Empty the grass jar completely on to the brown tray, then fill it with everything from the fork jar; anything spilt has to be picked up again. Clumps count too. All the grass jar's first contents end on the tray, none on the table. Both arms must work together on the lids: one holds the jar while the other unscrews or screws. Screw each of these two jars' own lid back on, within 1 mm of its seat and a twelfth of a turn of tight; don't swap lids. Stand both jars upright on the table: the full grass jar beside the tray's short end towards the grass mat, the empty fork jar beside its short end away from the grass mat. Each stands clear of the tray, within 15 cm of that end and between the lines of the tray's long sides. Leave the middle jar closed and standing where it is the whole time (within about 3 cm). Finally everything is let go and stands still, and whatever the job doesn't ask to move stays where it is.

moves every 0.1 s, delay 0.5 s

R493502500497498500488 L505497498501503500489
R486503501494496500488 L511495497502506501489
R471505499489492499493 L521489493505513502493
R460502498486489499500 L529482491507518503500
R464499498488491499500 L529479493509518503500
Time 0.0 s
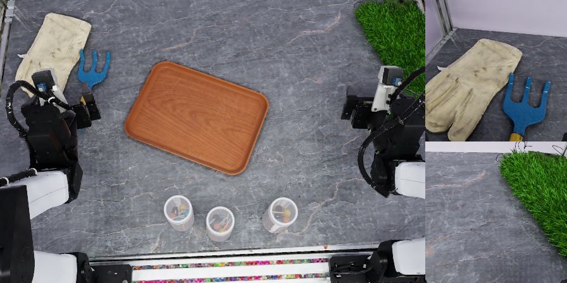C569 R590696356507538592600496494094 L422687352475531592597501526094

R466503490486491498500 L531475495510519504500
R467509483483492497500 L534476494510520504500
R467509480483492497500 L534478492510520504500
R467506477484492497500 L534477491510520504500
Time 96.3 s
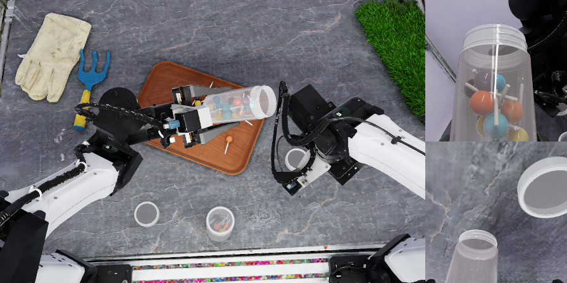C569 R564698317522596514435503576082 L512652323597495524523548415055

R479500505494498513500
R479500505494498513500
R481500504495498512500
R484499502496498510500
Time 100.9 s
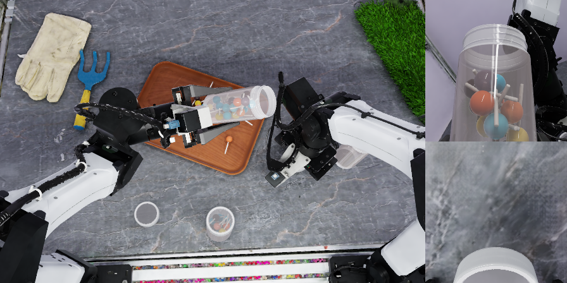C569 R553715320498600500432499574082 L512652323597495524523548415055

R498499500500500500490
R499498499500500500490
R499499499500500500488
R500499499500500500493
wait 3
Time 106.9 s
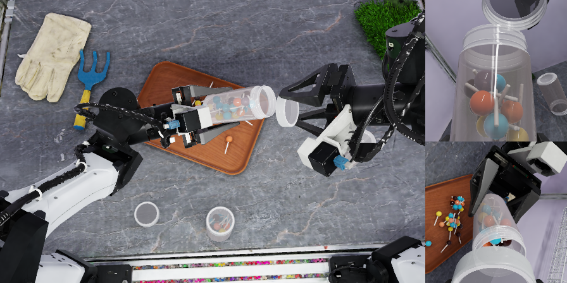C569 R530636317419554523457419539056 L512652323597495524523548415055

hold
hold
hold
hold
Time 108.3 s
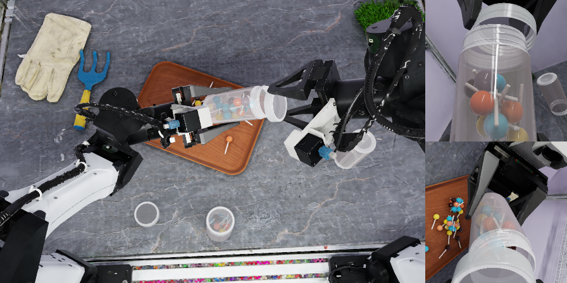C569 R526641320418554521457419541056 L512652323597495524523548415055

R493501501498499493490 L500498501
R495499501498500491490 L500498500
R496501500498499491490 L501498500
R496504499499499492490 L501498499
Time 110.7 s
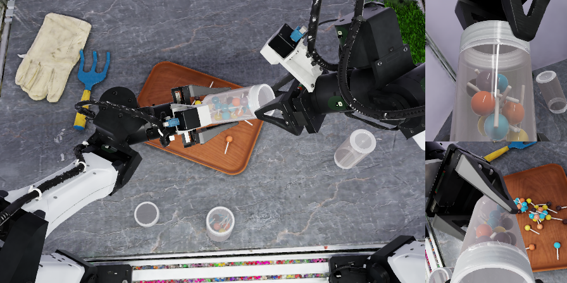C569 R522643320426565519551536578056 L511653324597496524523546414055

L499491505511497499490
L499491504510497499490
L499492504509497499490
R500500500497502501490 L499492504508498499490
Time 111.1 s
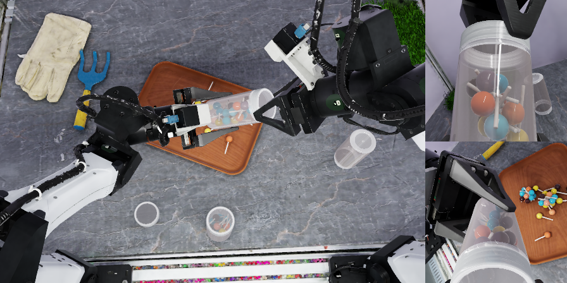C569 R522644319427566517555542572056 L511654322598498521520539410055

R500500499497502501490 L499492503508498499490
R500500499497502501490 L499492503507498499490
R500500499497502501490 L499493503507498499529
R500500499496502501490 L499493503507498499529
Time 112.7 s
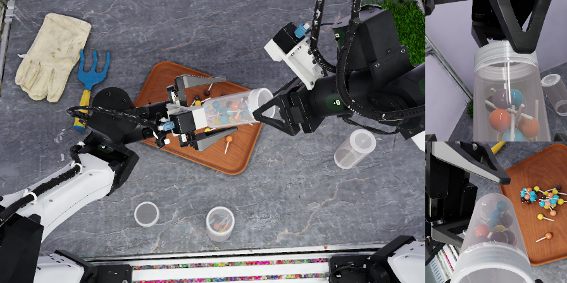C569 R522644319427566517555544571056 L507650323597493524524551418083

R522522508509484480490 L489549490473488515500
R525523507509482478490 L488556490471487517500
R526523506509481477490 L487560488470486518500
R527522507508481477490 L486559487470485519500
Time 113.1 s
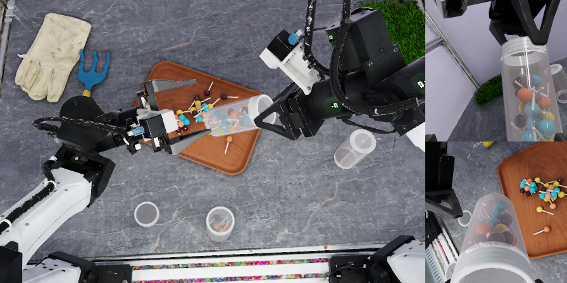C569 R523649317431572510552540575056 L497650321595496531528548417083

R528522508508481477490 L485558485470485520500
R529522508507481477490 L483556485470485520500
R530521508507481476490 L482552485471485520500
R530520509506481476490 L481544485472484519500
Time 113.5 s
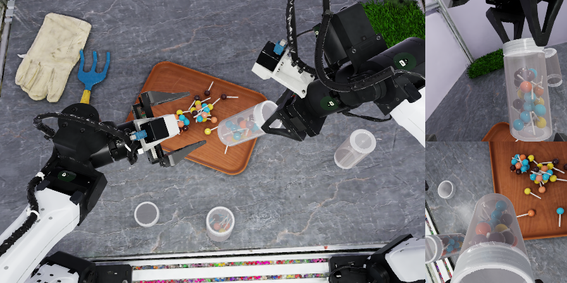C569 R528657319444583504544526586056 L494657318590513542535535413083

R531520509506481476490 L481537485474484518500
R530519509506481476490 L479535484475483518500
R531519509505480475490 L478534483475483518500
R529521508504482476490 L477535481474483518500
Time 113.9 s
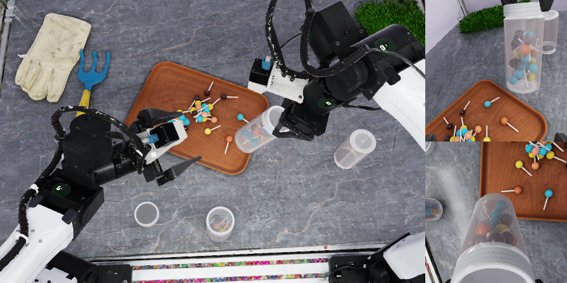C569 R534665321461592499529513595056 L491669314579538548543520412083

R526524507503483478490 L476533480475483518500
R520523505503488483490 L476534478475483518500
R516522502502492488490 L475536477475483519500
R511515502501495491490 L475535476475483519500
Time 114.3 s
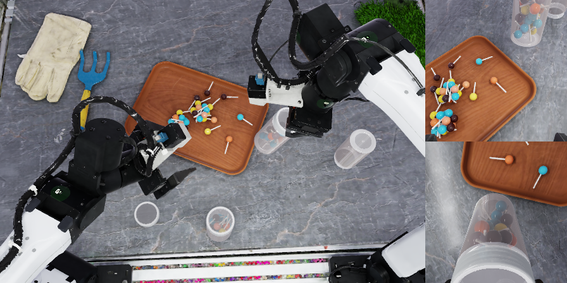C569 R541671324480598500513503599056 L487676311565559548553510416083

R508508503501497494490 L474534476475483519500
R506503503501499495490 L474531475476483519500
R506502501500499495490 L474530474476483519500
R506502499500500495490 L475528473476483519500
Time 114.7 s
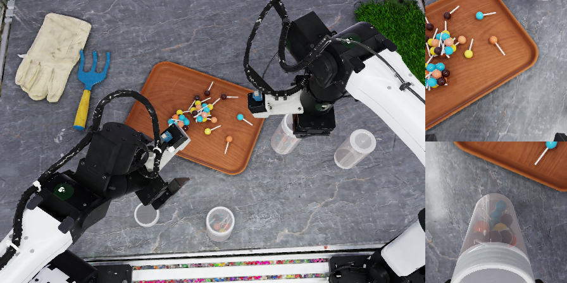C569 R546678326494600500500500600056 L483683306548577542564503423083

R506502499500500495490 L476525474478484518500
R505502499499500496490 L479520477482487515500
R504502498499500497490 L481516479484489513500
R503501498 L483514481486491512500
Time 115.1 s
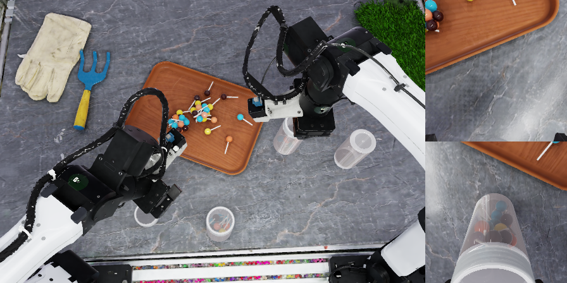C569 R546679327495600502498498600056 L477691301528591531575499434083

R502499498 L485513482487492511500
R501499498 L486512482488493510500
R500499498 L487510483489493510500
L487509484489494510500
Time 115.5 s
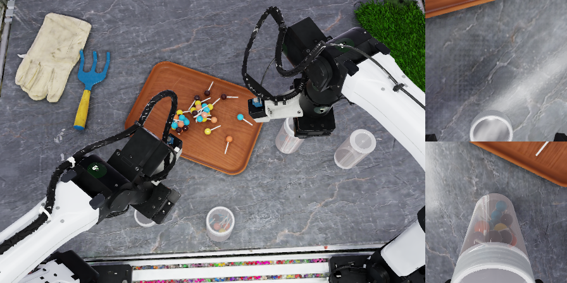C569 R547680327498600502497498600056 L473696296514597518583499444083

L487509484489494510500
L488508485490495509500
L489506486491496507500
L491505488493498506500
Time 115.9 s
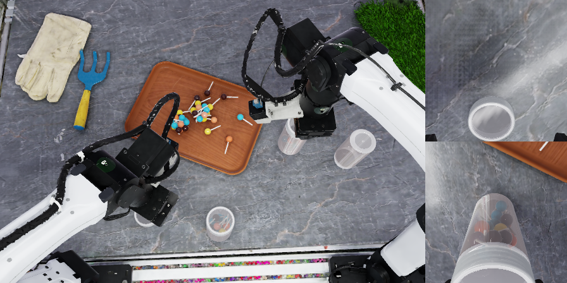C569 R548680327500600501497499600056 L471699294506599511587500450083

L492504489494498505500
L492504490494499505500
L492504490494499505500
L493503491495500505500
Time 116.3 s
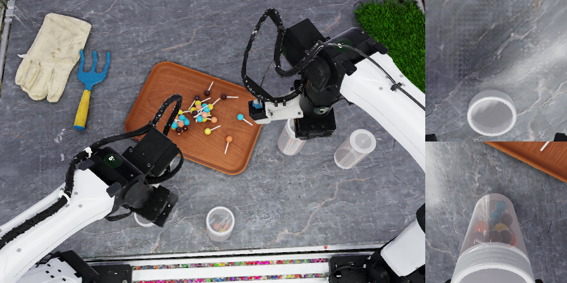C569 R547680326500600501497499600056 L470700293502600507589501454083

L495502493496500503500
L497500496
hold
hold
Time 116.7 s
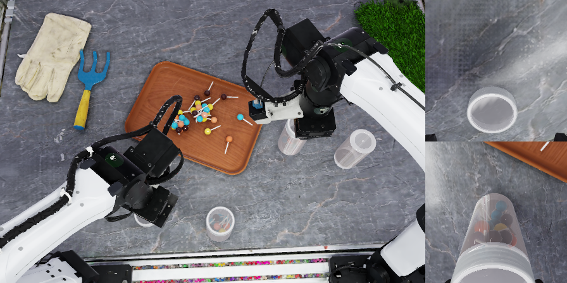C569 R548680326500600501497499600056 L469701292500600504589502455083

hold
hold
hold
hold
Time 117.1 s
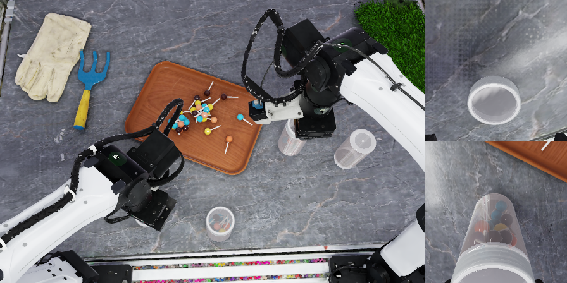C569 R548680326500600501497499600056 L468701290497600501589503455083

hold
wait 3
R500503500
R500505500
R499512500499501500490
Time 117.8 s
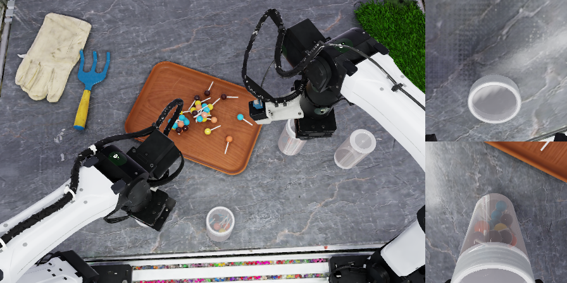C569 R548680326500600501497499600056 L468701290497600501589503455083

R499516500
R498518501
R498517502
R497511504
R496507505502502502490
R496504505
R497502504
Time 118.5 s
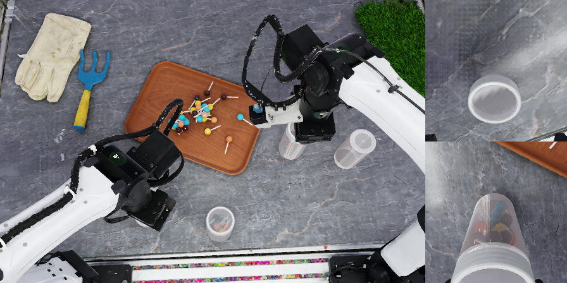C569 R548685325501600499497501600056 L468701290497600501589503455083

R498501503
R498501503
R498501502500501501527
R499501502500501500527
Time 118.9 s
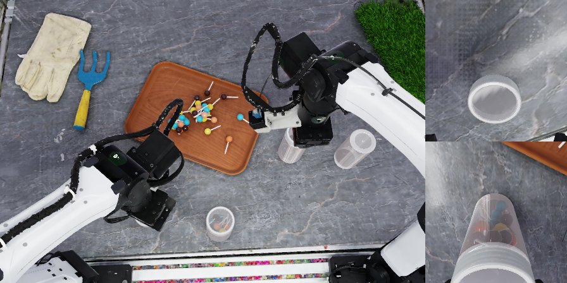C569 R548688325500600499498501600056 L468701290497600501589503455083

R500501501500500500524
hold
hold
hold
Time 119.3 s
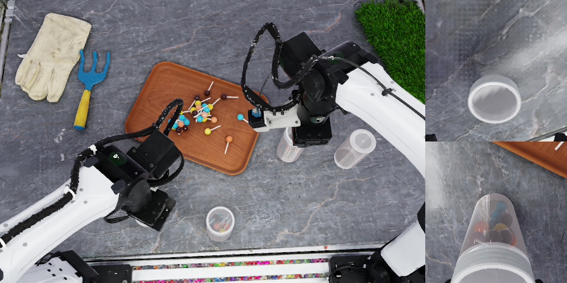C569 R548688325499600500498500600058 L468701290497600501589503455083

hold
R502493500
R503484500500499498500
R511473498503495494500
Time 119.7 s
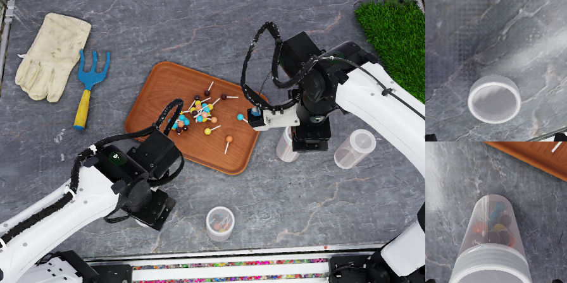C569 R547688325499600500499500600082 L468701290497600501589503455083

R520464497505491490500
R529468492507486485500
R534472489508482481500
R533484486508481478500
R532496484507480475500
R530507482506481473500
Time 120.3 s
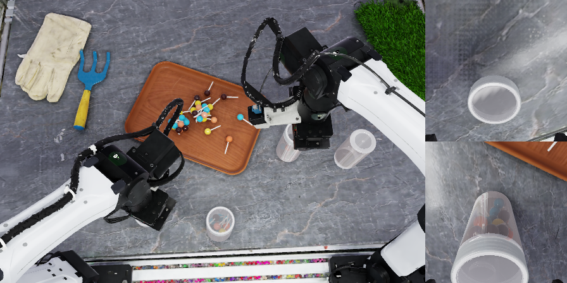C569 R549683326501600502497498600082 L468701290497600501589503455083

R528510484507481473500
R528508487509481475500
R528506491511482477500
R521500498510487483500
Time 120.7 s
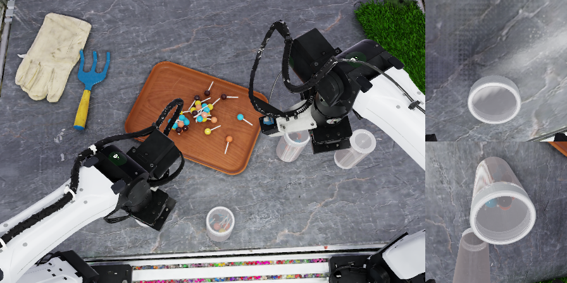C569 R556677322514598512479491597082 L468701290497600501589503455083

R518499501510487484500
R516500502510487484500
R517502499508487484500
R515501500507488484500
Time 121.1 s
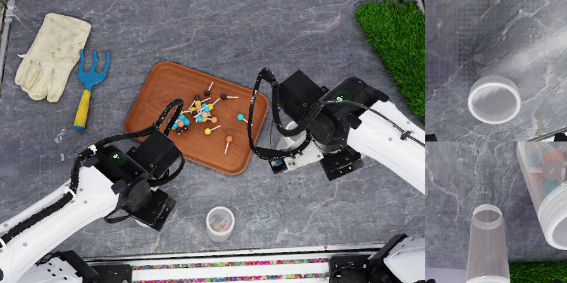C569 R563682314533592521459494591082 L468701290497600501589503455083

R512500503507489486500
R510500503507490487500
R510500502506491487500
R508498503506492489500
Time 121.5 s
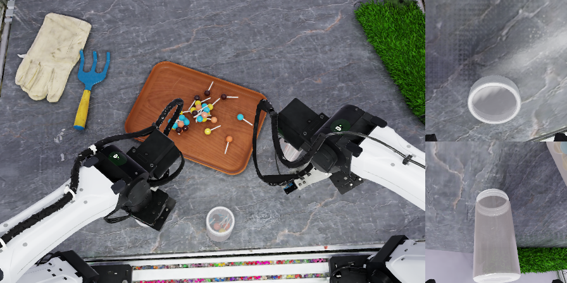C569 R568684311541585531448494585082 L468701290497600501589503455083

R507499503505492489500
R507499502505492489500
R507498503505493490500
R506496504504495492500
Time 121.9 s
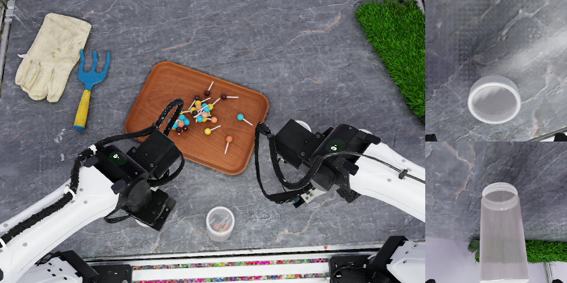C569 R570686310546580538440496580082 L468701290497600501589503455083

R505494505504497494500
R504493504503498495500
R504494504503498495500
R504494503502498495500
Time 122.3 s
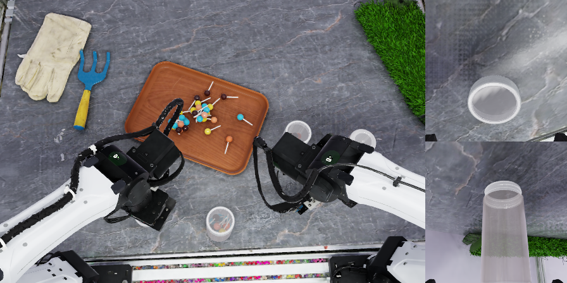C569 R571688309549576543435499576082 L468701290497600501589503455083

R504495503502498496500
R503496501501498497500
R502498500
R502499499
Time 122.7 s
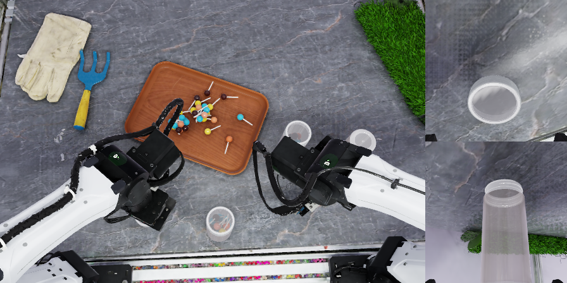C569 R571687310550574545434499575082 L468701290497600501589503455083

R502500499
R501500498
R501501499
hold
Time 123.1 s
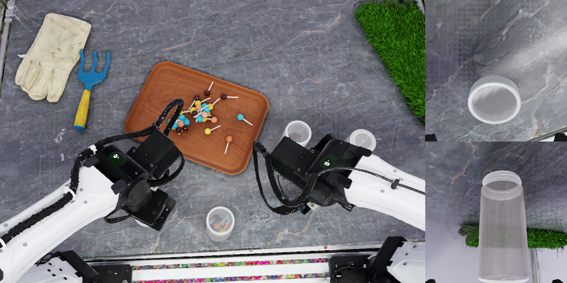C569 R572686311551572547433499574082 L468701290497600501589503455083

hold
hold
hold
R501502502 L500502500
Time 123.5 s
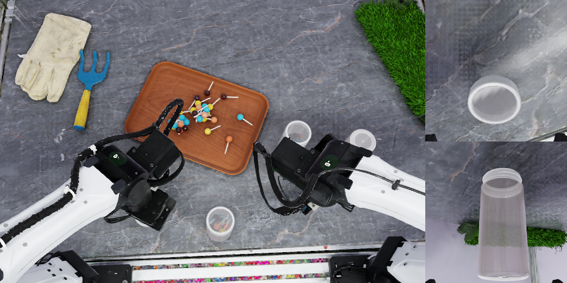C569 R572686311551572547432499574082 L468701290497600501589503455083

R503504504 L499504500
R503505505 L499506499
R502505507 L498507498
R502505509 L497509497
R501504510 L496510495
R502505510 L495511495
R501505511 L495511495
R501505510 L495511495
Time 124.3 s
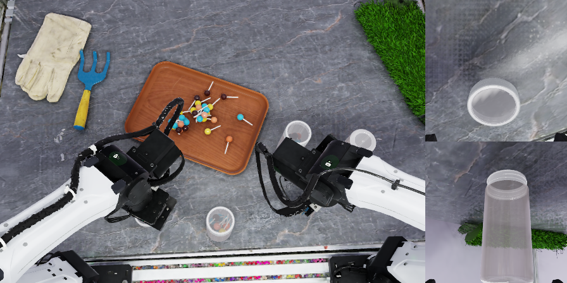C569 R573687311552572547432502573082 L469701291498600502589503455083

R501504510 L495511495
R501504511 L495511495
R502504511 L495511496
R502504511 L495511496
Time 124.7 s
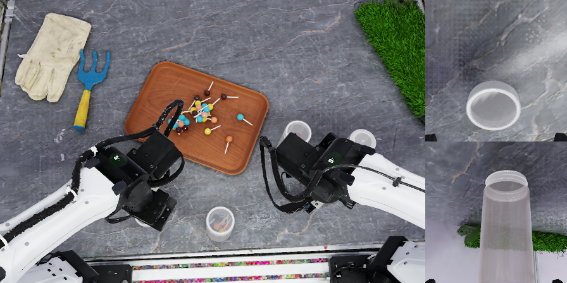C569 R575689313552572546432502573082 L468703290498600502589503455083

R502505511 L495511496
R501504511 L495510496
R502505511 L495511496
R502506510 L495511496
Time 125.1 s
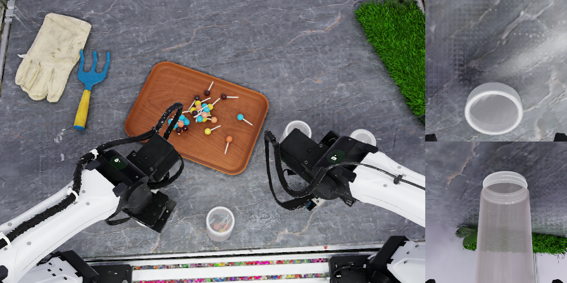C569 R576690314551572546432502573082 L468705290498600502589503454083

R502506509 L495511495
R502506509 L495510496
R502506510 L495511496
R503506509 L495510496
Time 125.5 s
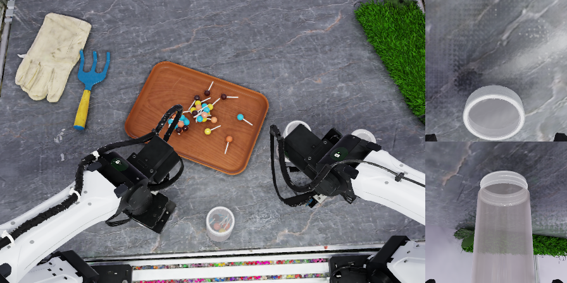C569 R576691316551572546432501573082 L468706290498600502589502454083

R503506509 L495512496
R502506510 L496512497
R502505510 L496513497
R502506510 L496513497
